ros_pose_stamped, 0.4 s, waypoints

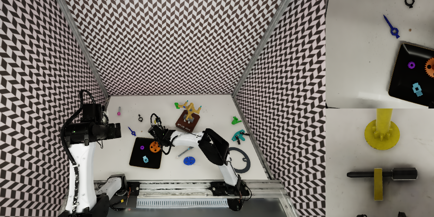R 340 90 47, 68 14 -72, 24 -97 4, 29. L 197 328 306, 47 6 -88, 15 -99 1, 92. Camera -120 56 881, 63 1 -78, 0 -100 -2
right_pose: {position: {x: 0.3398, y: 0.0898, z: 0.0471}, orientation: {x: -0.919, y: -0.122, z: -0.374, w: 0.026}}
right_gripper: {position: 0.0288}
left_pose: {position: {x: 0.1972, y: 0.3276, z: 0.3062}, orientation: {x: -0.967, y: -0.075, z: -0.245, w: 0.013}}
left_gripper: {position: 0.0916}

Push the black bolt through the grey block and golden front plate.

right_pose: {position: {x: 0.3679, y: 0.0997, z: 0.0214}, orientation: {x: -0.906, y: -0.119, z: -0.403, w: 0.047}}
right_gripper: {position: 0.0276}
left_pose: {position: {x: 0.1974, y: 0.3277, z: 0.3062}, orientation: {x: -0.967, y: -0.075, z: -0.245, w: 0.013}}
